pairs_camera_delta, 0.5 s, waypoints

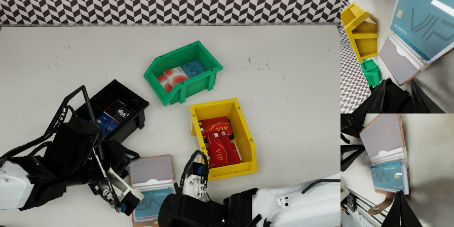R 6 221 699, -43 16 89, 89 24 39, 0. L -94 116 745, 59 5 80, -55 76 36, 50. Camera 715, 0 -58 -81

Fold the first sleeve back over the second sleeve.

R: position x=+3 y=+4 z=+2 rotation rx=-0.9 ry=+0.8 rz=-1.0 | L: position x=+14 y=-2 z=+6 rotation rx=+1.1 ry=-0.1 rz=-2.1 grip=+1
